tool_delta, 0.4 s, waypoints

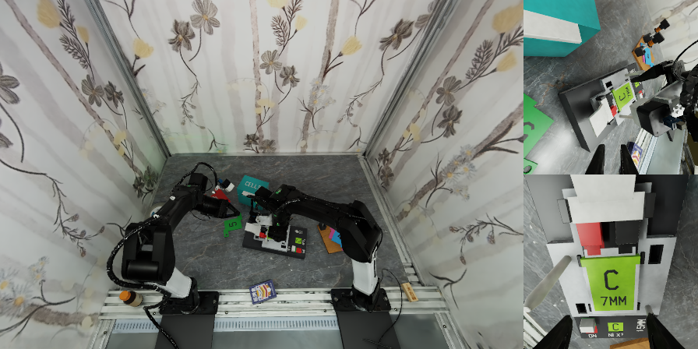R 72 817 364, 4 100 -4, 26 2 97, 67. L -103 750 413, 81 59 5, 55 -72 -43, 16. Camera 908, 0 78 63, 100 0 0

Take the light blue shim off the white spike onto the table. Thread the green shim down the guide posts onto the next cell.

R462519461490514539501 L497470496522469524524
